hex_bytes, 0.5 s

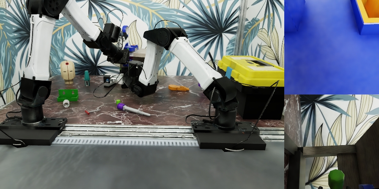R -95 266 1119, -35 -9 93, 3 -100 -8, 24. L -81 211 1121, 37 48 80, 91 1 -42, 26. Camera 354, 0 32 95, 100 0 0

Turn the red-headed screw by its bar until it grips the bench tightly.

8168098AA800800800BFA800800800800800800FFF
